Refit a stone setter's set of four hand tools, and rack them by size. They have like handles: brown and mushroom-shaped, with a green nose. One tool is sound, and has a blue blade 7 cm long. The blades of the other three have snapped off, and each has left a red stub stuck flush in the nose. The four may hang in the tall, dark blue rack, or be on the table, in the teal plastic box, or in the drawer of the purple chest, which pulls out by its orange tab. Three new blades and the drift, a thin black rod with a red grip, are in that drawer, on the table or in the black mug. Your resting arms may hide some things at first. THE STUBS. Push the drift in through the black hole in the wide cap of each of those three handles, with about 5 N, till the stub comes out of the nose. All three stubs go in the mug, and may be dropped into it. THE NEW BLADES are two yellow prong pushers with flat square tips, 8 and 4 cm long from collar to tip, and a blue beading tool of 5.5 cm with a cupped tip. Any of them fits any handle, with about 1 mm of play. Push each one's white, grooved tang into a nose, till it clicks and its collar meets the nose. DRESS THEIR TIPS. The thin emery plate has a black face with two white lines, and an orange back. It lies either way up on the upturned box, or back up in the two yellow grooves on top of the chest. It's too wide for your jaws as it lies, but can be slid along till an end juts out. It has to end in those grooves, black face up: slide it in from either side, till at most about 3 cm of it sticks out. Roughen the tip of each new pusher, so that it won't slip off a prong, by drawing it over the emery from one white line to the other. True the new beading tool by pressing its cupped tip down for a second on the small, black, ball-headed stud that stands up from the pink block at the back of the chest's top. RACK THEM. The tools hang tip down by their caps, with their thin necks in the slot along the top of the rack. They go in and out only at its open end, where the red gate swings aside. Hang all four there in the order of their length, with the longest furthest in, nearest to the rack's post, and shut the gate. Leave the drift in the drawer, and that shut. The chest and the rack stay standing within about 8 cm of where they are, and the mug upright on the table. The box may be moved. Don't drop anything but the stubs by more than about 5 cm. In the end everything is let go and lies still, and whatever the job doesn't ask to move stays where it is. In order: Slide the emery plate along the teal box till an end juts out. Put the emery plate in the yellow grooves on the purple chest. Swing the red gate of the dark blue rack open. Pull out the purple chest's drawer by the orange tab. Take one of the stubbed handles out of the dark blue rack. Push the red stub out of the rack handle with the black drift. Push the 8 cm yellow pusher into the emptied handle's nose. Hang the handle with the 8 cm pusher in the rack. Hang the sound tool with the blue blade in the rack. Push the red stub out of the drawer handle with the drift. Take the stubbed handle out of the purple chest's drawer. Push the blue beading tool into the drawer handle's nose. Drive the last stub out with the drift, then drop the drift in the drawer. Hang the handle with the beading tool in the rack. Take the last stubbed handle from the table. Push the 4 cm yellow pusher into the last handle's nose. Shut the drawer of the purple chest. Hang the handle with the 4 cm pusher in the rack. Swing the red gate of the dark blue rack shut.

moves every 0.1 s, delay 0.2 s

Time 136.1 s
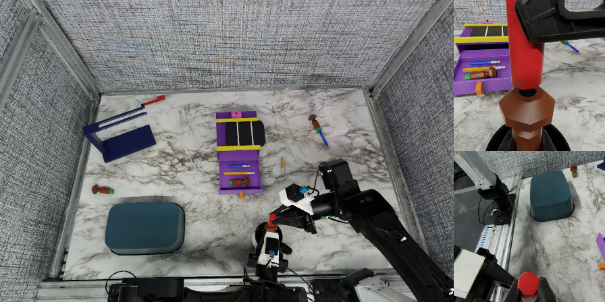C563 R527679286409539486496525597015 L527700280517527595599496483021

R500496502501500501490 L499502500
R500492503 L499504499499500501490
R500488505502501501490 L499504499
R500483506 L499504500
R500483506 L499502500
R501482505
R500484505
R500483505
R501485504
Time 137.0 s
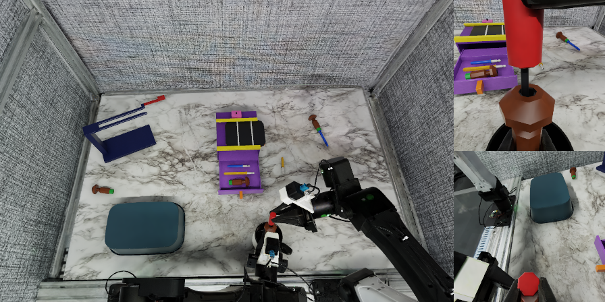C563 R526676286409539486496525597015 L527701280517528595599498483021

R501490503 L500497501
R502495501500500500490 L501494502501499497490
R502495501 L501494501
R502495502 L501494500
R502494502 L502494500
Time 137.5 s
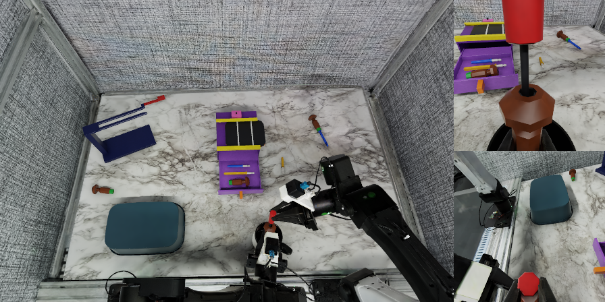C563 R526675287409539486496525597015 L527701280517528595599498483021

R501493502 L501494501
R501493502 L501494501
R501493502 L501494501
R501494502 L501494500
R501496501 L501494500
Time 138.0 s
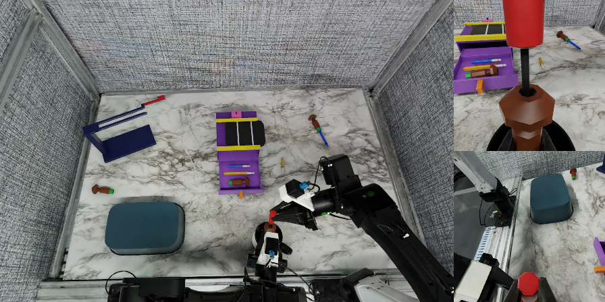C563 R526674287409540486496525597015 L527701280517528595599497483021

R501497501 L500495501
L500495501
L500495501
L500496500
L499496500
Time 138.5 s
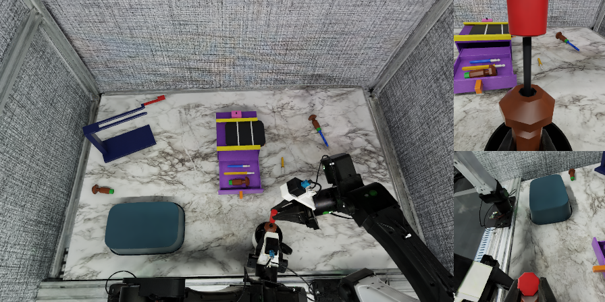C563 R527674287409540486497525597015 L527701280517528595599496483021

L500496500
L500496501
L500497501
L500497500
L500497500
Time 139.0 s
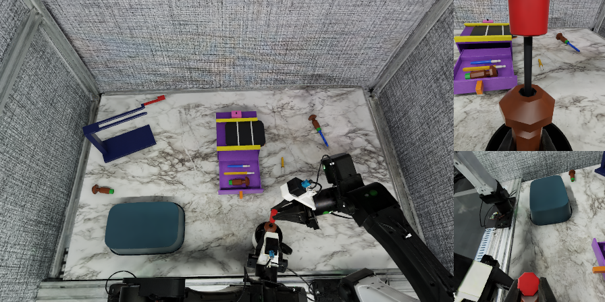C563 R527673287409539486496525597015 L527700280517527595599496484021

L500497500
L500498500
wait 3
R500493502501500501490 L500502499500501501490
R499484504 L500504499499501502490
R499477506 L500505499
R500473506 L500506499
R501474506 L501505499
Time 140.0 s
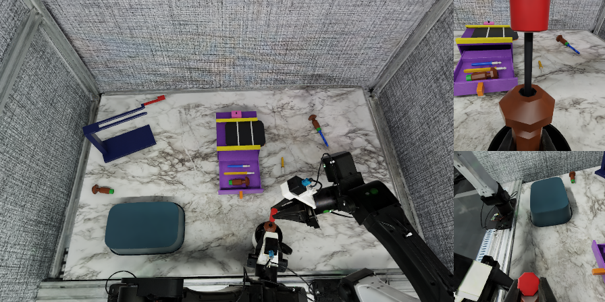C563 R526670288409539486496525597015 L526699281516526595599496484021

R501475505 L502504499
R501476505 L502503499499501500490
R501476505499500499490 L502502499
R511496504498501494490 L502498499
R522518501495502488490 L502494499
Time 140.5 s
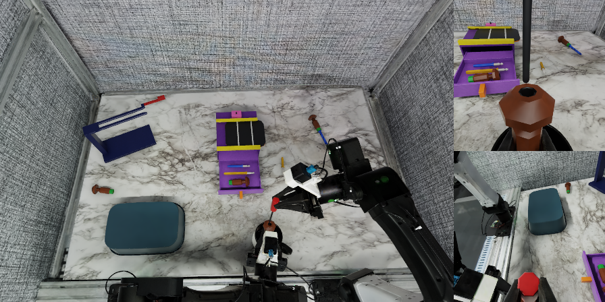C563 R526658293408538488496521598015 L526699281516526595599496485021

R529534500494503483490 L502491499
R531539498494503481490 L502495499
R531538497496502481490
R530537497496501481490 L500504499499501503490
R530540497495501480490 L500505499499501503490
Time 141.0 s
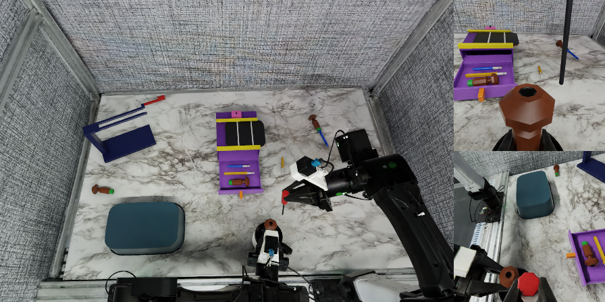C563 R536666297415552493505521598015 L527695281516526595599494485021

R530544496494501479490 L501505499
R527540494494501481490 L501504499
R528541494493501480490 L502504499
R528543494494501478490 L502504499
R524537493493501481490 L502504499
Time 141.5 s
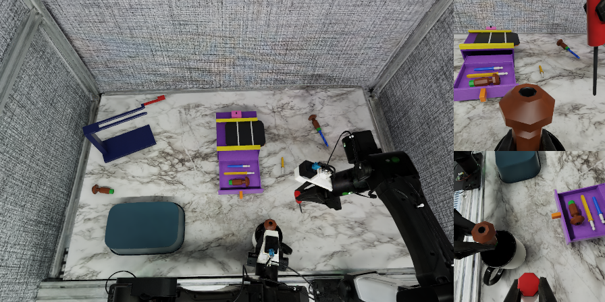C563 R546678301429570497512517598015 L526696281516526595599495485021

R525538493494501479490 L501504499
R526540496495501477490 L501504499
R530544495496501474490 L501504499
R532545495496501472490 L501504499
R533542495496501471490 L501503499
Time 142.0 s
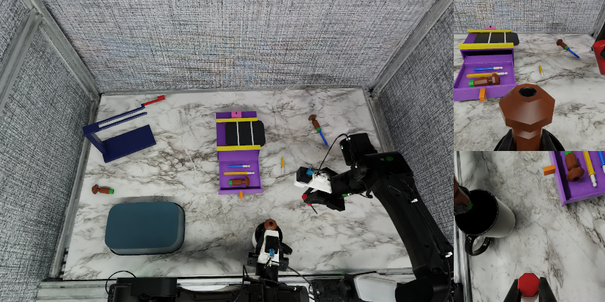C563 R555691302449586497517514598015 L527696281516526595599495485021

R533539495496501471490 L501503499
R531536495496500471490 L500502500
R531534494497500471490
R527530493497499471490
R524528492498499470490
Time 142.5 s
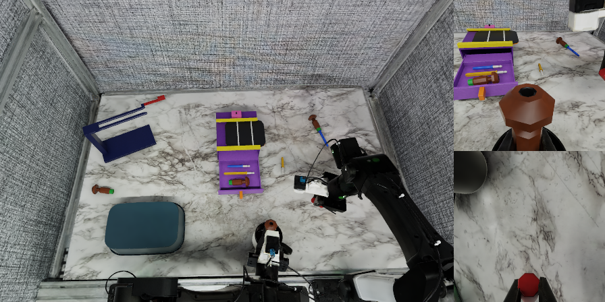C563 R566704303479598497519507598015 L527696281516527595599496484021

R520524493498498470490
R517522493498498470490
R516521493498498470490
R515521492499499470490
R515524491499500477490
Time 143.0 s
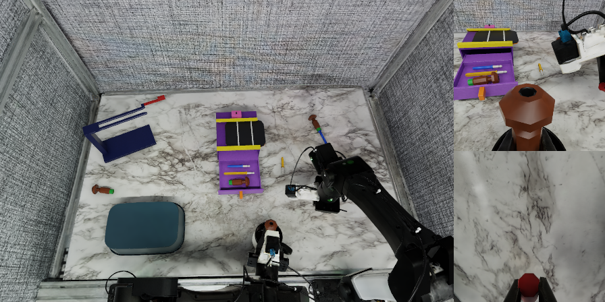C563 R570712304512599498514500599015 L527696281516527595599496484021

R515525491499502484490
R514523491499502489490
R510520492499502492490
R508517492499501494490
R506515492498501495490
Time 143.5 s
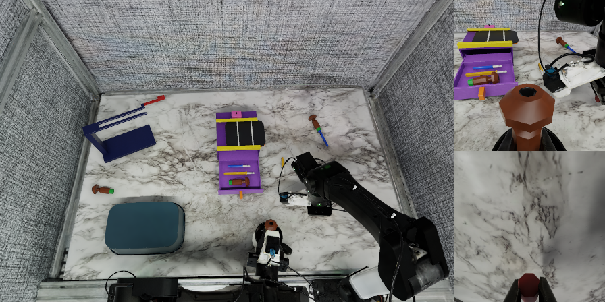C563 R572721304528596499513498599015 L527696281516527595599496484021

R506511490498501495490
R506511489497501495490
R506511488497501495490
R506512488497501496490
R506513487497501496490
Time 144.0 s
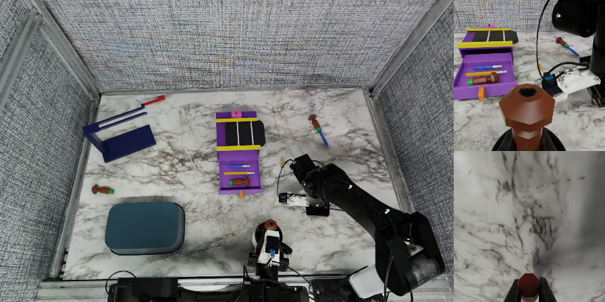C563 R573724305529596500513496599015 L527696281516527595599496484021

R506510487496501496490
R505507487496501496490
R505505487496501496490
R506504487496501496490
R506504487496501496490
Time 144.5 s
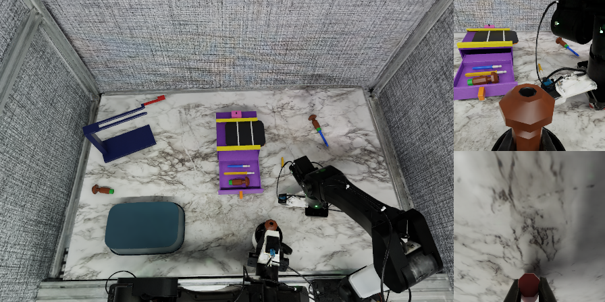C563 R573726305529596500513496599015 L527696281516527595599496484021

R506504487496501496490
R505503488496501496490
R504502490497501497490
R502501492497500498490
R502500495
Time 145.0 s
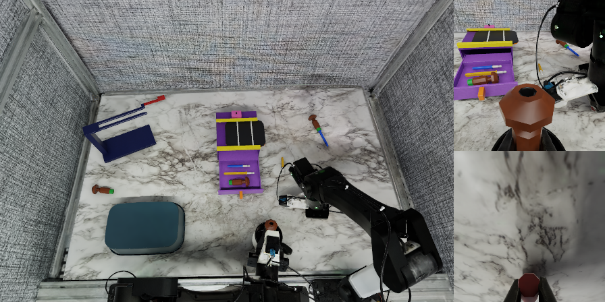C563 R574727303532595499514497599015 L527696281516527595599496484021

R501499497
hold
hold
hold
hold
